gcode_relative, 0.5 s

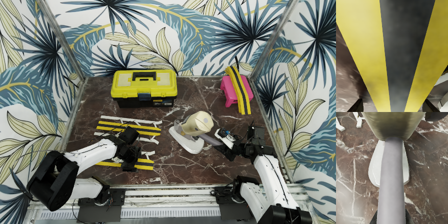R 198 -223 107, 44 62 -65, 82 -57 1, 25. L 146 156 14, -5 -31 -95, 99 -15 0, 67. Camera -140 24 891, 56 -2 -83, -2 -100 1

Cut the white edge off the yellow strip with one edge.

T1 G91 G1 X-18.1 Y-3.6 Z-0.9 A-0.5 B0.5 C9.5 S0.0
T2 G91 G1 X1.0 Y0.3 Z-1.4 A0.5 B0.5 C0.0 S65.6
